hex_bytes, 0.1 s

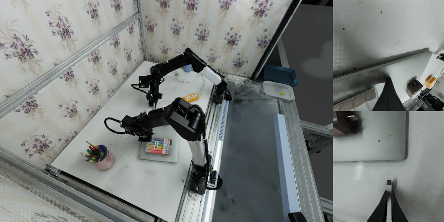R -86 746 659, -5 94 -34, -99 0 12, 9. L -110 741 439, 6 90 44, 8 -44 89, 0. Camera 770, 0 77 64, 100 0 0

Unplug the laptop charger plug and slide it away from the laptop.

74C85B7C97AC7FD923FFF82B8617BA7BE821823FFF
